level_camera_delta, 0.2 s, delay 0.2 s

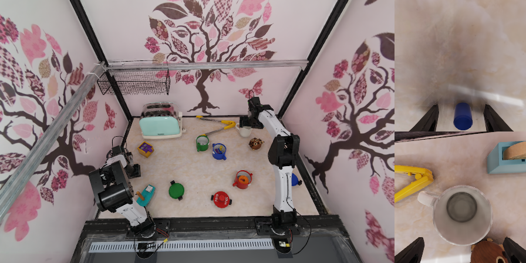R 325 766 690, 5 92 39, 99 -1 -11, 94. L -375 863 398, -5 99 16, 97 1 25, 52. Camera 879, -1 76 65, 100 1 0

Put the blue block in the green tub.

R500500500500500500501 L501500499500500500458
